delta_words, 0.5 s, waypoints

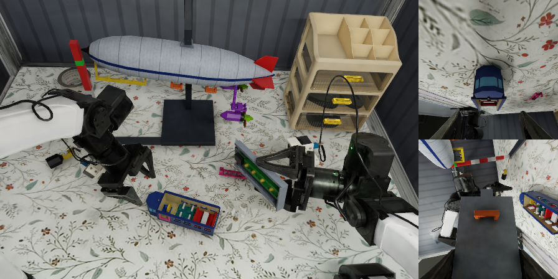R 127 506 326, -97 13 22, 10 98 -16, 66. L -114 615 355, 48 86 -14, 30 -1 96, 66. Camera 696, 4 78 63, 100 -5 0

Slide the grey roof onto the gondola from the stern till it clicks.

R right 0 close 11 L right 19 down 45 near 7 ccw 1 tipleft 1 open 1
